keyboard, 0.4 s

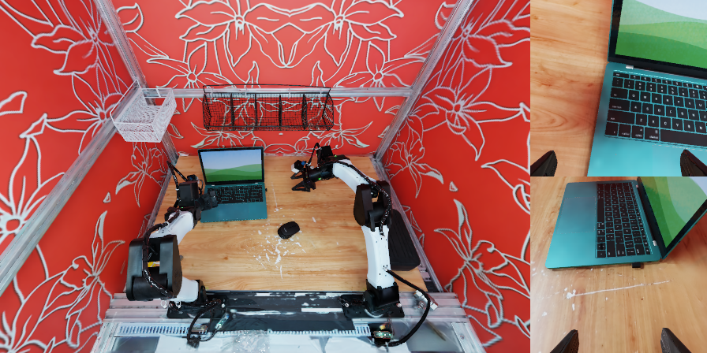R 131 766 610, -83 56 3, 2 -2 100, 60. L -272 769 526, -5 67 74, 98 -11 17, 96. Camera 870, 0 76 65, 100 0 0

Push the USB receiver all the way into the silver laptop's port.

L> s1
